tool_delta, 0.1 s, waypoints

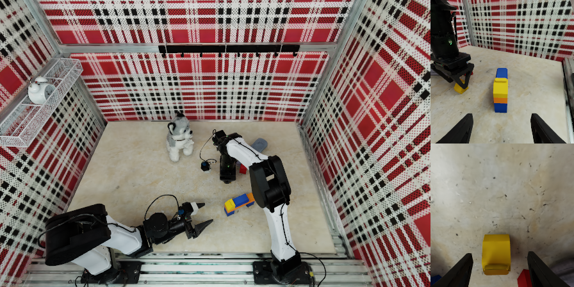R 49 849 500, -1 100 0, 1 0 100, 60. L -41 767 292, 88 13 45, 45 0 -89, 66. Camera 887, 0 78 63, 100 1 0

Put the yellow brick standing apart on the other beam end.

R496496514501498500499 L500500501500499500499
